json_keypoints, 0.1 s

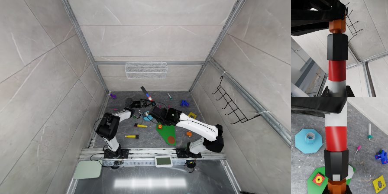R 244 -53 288, 71 0 -70, 41 -82 41, 19. L 317 7 318, -1 -99 17, 56 -14 -82, 20. Camera -122 65 910, 65 -1 -76, -1 -100 0
{"right": {"points": [158.9, -53.1, 371.9, 236.4, -37.4, 279.6, 252.4, -69.4, 295.9]}, "left": {"points": [318.6, 125.1, 298.6, 328.6, 3.9, 302.2, 306.4, 9.6, 334.7]}}

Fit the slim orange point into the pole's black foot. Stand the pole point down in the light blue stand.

{"right": {"points": [162.4, -50.3, 375.4, 244.3, -42.2, 287.6, 252.4, -58.5, 295.9]}, "left": {"points": [318.6, 125.1, 298.6, 323.1, 5.3, 310.4, 311.8, 8.2, 326.7]}}
